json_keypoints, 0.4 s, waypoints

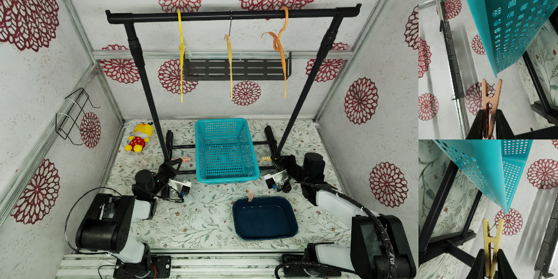R 368 -214 161, 78 50 -38, 20 38 90, 14. L 357 188 163, 81 -58 -7, 11 28 -95, 14. Camera -126 64 895, 64 0 -77, -1 -100 0
{"right": {"points": [274.4, -274.0, 206.4, 364.7, -221.0, 145.4, 371.5, -207.9, 176.5]}, "left": {"points": [259.8, 257.8, 171.7, 358.9, 192.7, 147.0, 355.2, 183.5, 179.1]}}

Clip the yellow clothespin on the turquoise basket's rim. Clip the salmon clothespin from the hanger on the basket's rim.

{"right": {"points": [272.4, -263.5, 207.6, 361.6, -205.8, 150.1, 366.5, -194.9, 175.5]}, "left": {"points": [258.2, 246.5, 165.8, 353.7, 176.7, 141.3, 350.8, 169.0, 168.4]}}
